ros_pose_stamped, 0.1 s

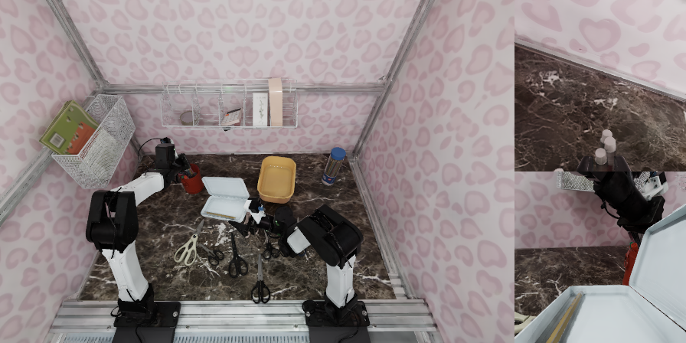R 303 21 158, 38 93 1, 92 -38 9, 86. L 567 280 151, 83 2 -55, 21 -94 28, 11. Camera -113 -59 885, 64 1 -77, 0 -100 -1
right_pose: {position: {x: 0.3026, y: 0.0206, z: 0.1575}, orientation: {x: -0.564, y: -0.419, z: -0.608, w: 0.370}}
right_gripper: {position: 0.0861}
left_pose: {position: {x: 0.5670, y: 0.2800, z: 0.1509}, orientation: {x: 0.866, y: 0.159, z: 0.467, w: 0.076}}
left_gripper: {position: 0.0113}

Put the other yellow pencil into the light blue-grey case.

right_pose: {position: {x: 0.3026, y: 0.0205, z: 0.1575}, orientation: {x: -0.564, y: -0.419, z: -0.608, w: 0.369}}
right_gripper: {position: 0.0721}
left_pose: {position: {x: 0.5616, y: 0.2813, z: 0.1474}, orientation: {x: 0.869, y: 0.160, z: 0.464, w: 0.070}}
left_gripper: {position: 0.0125}
